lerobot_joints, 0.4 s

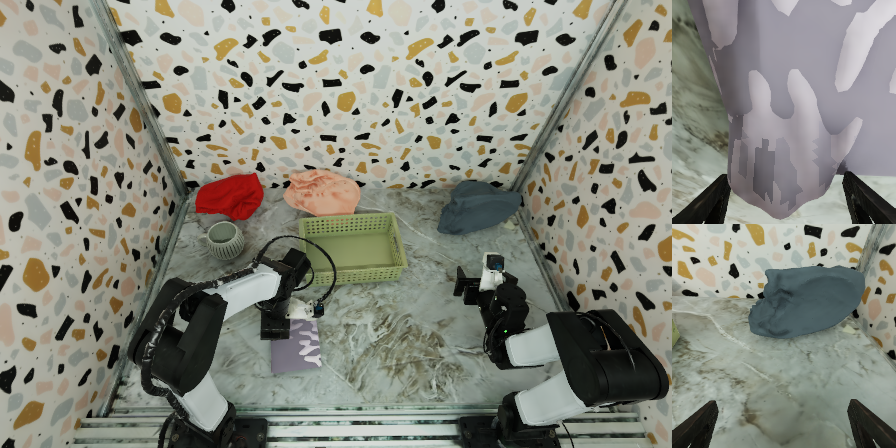R joints 2 88 10 64 8 -2, 354 -312 111, 96 -9 -25, -8 -99 7, 94. L joints -27 95 54 -49 -12 58, 252 213 39, 8 17 -98, -99 -9 -9, 81. Camera -131 72 881, 64 -2 -77, -1 -100 1
{"right_j1.pos": 2.4, "right_j2.pos": 88.1, "right_j3.pos": 10.0, "right_j4.pos": 63.6, "right_j5.pos": 8.0, "right_j6.pos": -2.1, "right_grip.pos": 100, "left_j1.pos": -26.5, "left_j2.pos": 95.5, "left_j3.pos": 54.0, "left_j4.pos": -48.9, "left_j5.pos": -11.5, "left_j6.pos": 57.6, "left_grip.pos": 85}

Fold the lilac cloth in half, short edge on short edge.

{"right_j1.pos": 2.4, "right_j2.pos": 88.1, "right_j3.pos": 10.0, "right_j4.pos": 63.6, "right_j5.pos": 8.0, "right_j6.pos": -2.1, "right_grip.pos": 100, "left_j1.pos": -25.3, "left_j2.pos": 97.0, "left_j3.pos": 59.1, "left_j4.pos": -55.1, "left_j5.pos": -10.2, "left_j6.pos": 58.0, "left_grip.pos": 84}
